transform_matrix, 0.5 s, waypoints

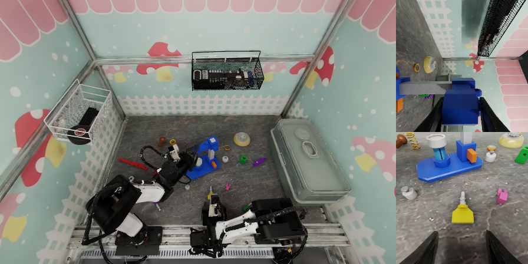R 123 -25 38, 87 2 -50, 2 -100 -1, 61. L 326 48 196, 79 -62 4, -3 2 100, 43. Camera -115 47 883, 63 -1 -78, -1 -100 0
right matrix: 0.500 0.019 0.866 0.123 0.004 -1.000 0.020 -0.025 0.866 -0.007 -0.500 0.038; gripper: 0.061
left matrix: 0.616 -0.035 0.787 0.326 0.788 0.023 -0.616 0.048 0.003 0.999 0.042 0.196; gripper: 0.043

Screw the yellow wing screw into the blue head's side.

right matrix: 0.503 0.016 0.864 0.138 0.007 -1.000 0.015 -0.019 0.865 -0.002 -0.503 0.029
left matrix: 0.616 -0.035 0.787 0.327 0.788 0.024 -0.615 0.048 0.003 0.999 0.042 0.196; gripper: 0.027
